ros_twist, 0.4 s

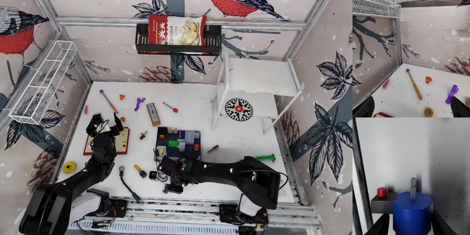R 111 11 29, 2 27 -96, 100 -7 0, 54. L 341 323 208, 93 36 -3, 36 -93 1, 94. Camera -108 -19 932, 54 2 -84, 4 -100 0

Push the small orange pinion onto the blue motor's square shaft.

right_twist: {linear: {x: -0.002, y: 0.002, z: 0.000}, angular: {x: 0.01, y: 0.01, z: 0.00}}
right_gripper: {position: 0.012}
left_twist: {linear: {x: 0.000, y: 0.000, z: 0.000}, angular: {x: 0.00, y: 0.00, z: 0.00}}
left_gripper: {position: 0.094}
